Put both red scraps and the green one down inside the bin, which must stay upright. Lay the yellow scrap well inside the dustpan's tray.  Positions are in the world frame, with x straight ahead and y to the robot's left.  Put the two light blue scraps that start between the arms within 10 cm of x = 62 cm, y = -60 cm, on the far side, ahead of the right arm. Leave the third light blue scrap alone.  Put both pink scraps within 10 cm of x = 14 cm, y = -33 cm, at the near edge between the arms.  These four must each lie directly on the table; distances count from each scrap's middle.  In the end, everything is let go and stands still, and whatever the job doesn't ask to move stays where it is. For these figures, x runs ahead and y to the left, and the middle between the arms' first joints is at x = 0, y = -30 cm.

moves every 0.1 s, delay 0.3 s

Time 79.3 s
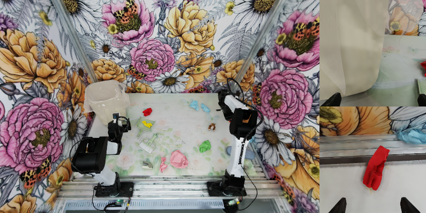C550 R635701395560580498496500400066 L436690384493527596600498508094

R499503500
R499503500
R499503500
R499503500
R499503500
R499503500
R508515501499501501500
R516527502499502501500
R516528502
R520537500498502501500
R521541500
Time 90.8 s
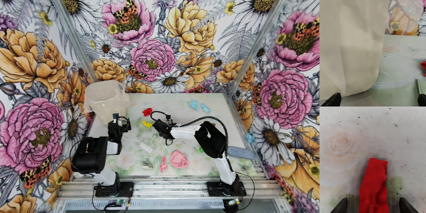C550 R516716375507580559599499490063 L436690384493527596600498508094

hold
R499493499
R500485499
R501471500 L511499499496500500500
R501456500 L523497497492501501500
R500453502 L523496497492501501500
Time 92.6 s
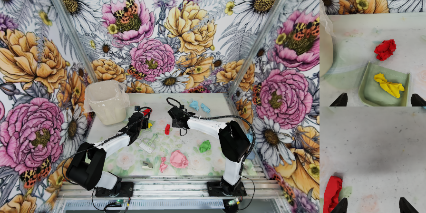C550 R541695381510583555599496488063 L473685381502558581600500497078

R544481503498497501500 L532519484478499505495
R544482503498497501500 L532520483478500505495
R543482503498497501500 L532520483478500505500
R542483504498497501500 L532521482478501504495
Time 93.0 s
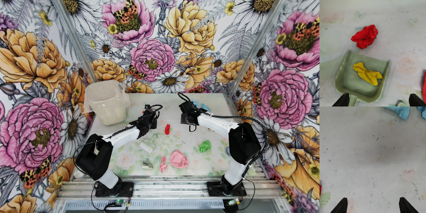C550 R556691383511585552599496487063 L487688380504572569600500494071

R542484503498497501500 L533522481478502504495
R542485503498497501500 L533523480478502504500
R541485503498497501500 L534524479477502504495
R541485504499496502500 L533524478477503504495
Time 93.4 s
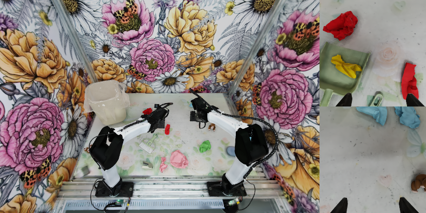C550 R571689386512586549599494486063 L501691378505582557600500491064

R540483505500496502500 L533525478477503504500
R540482507501496502500 L518520479482502504500
R539481509501496501500 L504515481486500504500
R539480511501496501500 L492511482490499505500
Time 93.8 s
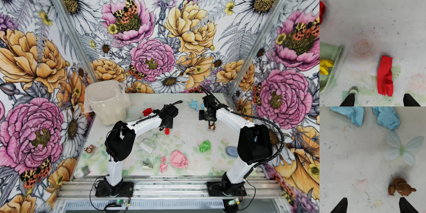C550 R586690387512589544599493486063 L515696377508590543599498487060

R539483512501496501500 L491507487493499504500
R540490511499497501500 L493506490494499504500
R537495508498497501500 L493506491495499504500
R525494506499497502500 L494505493496499504500
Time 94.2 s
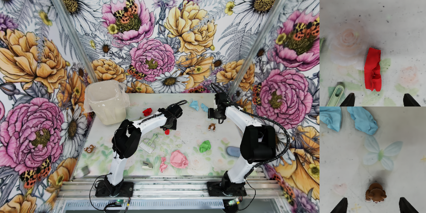C550 R600687390513589544599493486063 L518698374508593536599497486060

R520492506500496502500 L496504495497500503500
R516491506500496502500 L498503497
R517491507500497502500 L499503498
R517492506
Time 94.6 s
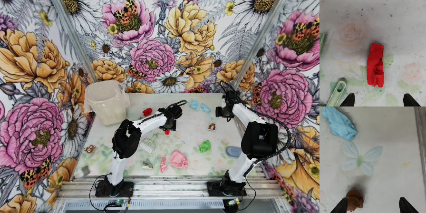C550 R611689391513590541599492486063 L516699373505594533599499487060

R513492504
R510491504
R509491504
R509491505
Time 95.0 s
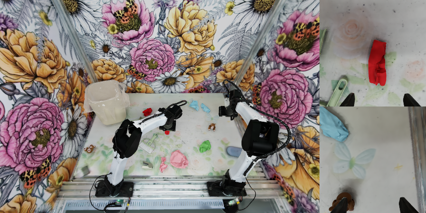C550 R617689393513591540599492488063 L516700372504595532599500487060

R509491504501500501500
R509491504
R506491504
R505490503
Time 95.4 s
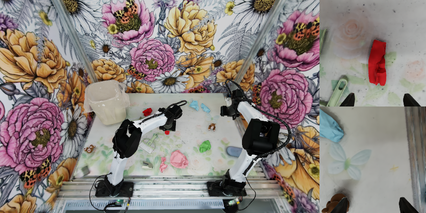C550 R620689393512591540599492488063 L516700372504595532599500486060

R503491502
R502491502
R502491502
R502490502
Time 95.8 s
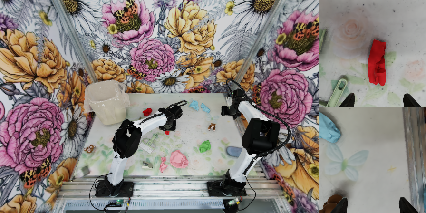C550 R621689394513591539599491489063 L516700372504595532599500486060

R502491502
R501494501
R499497500
R499498500
R499498500
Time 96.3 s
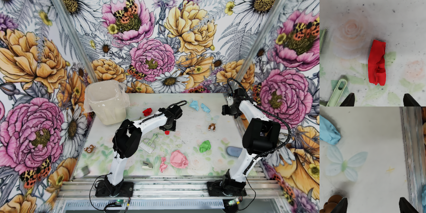C550 R622687394512591540599492488063 L516700372504595532599500486060

R500498500
R500498501
R500498501
R500498501
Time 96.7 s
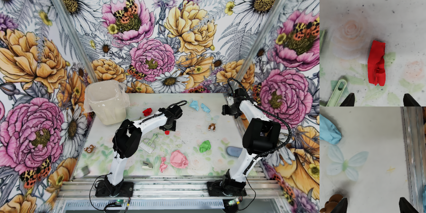C550 R621687394511591540599493488063 L516700372504595532599500486060

R500498501
R500498501
R500498501
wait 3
L500514505
L501528511
L501530511500501500500
L499536512
L498535513
L498530514
L497526512
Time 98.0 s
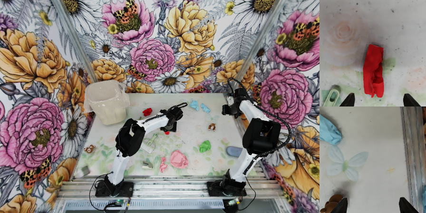C550 R621687394511591540599493488063 L518708374504595531599501485060

L498518509
L498512507
L497507504500501499487
L496506502500500500487
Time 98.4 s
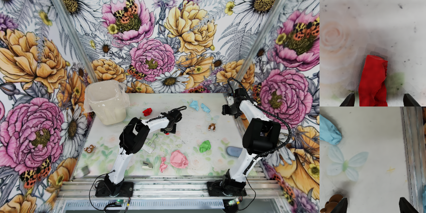C550 R621687394511591540599493488063 L518716377504595532599501485060

L495506501499500500493
L494507500
L494507500
L493507499
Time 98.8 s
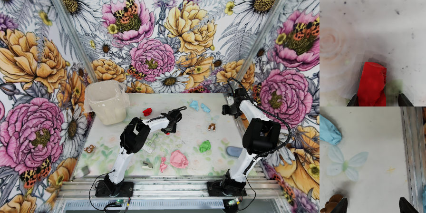C550 R621687394511591540599493488063 L519717378505594534599500484047

L494507499498500501460
L494507499498500501460
L495506498498500500472
L497506496498500500479
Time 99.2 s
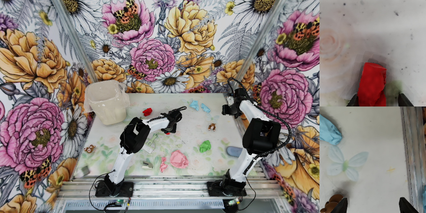C550 R621687394511591540599493488063 L518717379505594535599501485027

L497506496498500500479
L497506496497500500479
L497497496
L497488496
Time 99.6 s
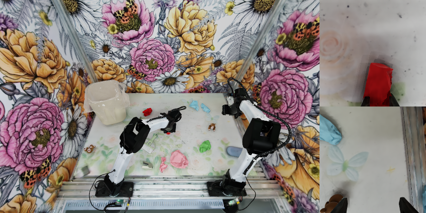C550 R621687394511591540599493488063 L518717379505594534599500484022

L494469497
L492450497
L482435502
L476423508
L479434506503500498490
L488450503504500498490
L498468498503502499490
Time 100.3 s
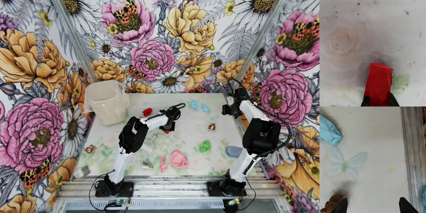C550 R621687394511591540599493488063 L513709379503596529599502485022

L502477497
L503477498502502498490
L504477499503501498490
L505477500503501497490
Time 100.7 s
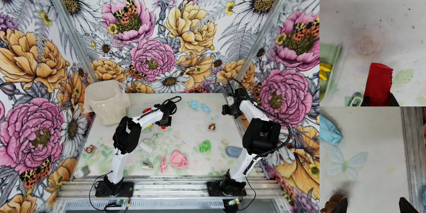C550 R621687394511591540599493488063 L509702381503595530599502486022

L505479501504501497490
L504485502503500498490
L502495501
L500502501
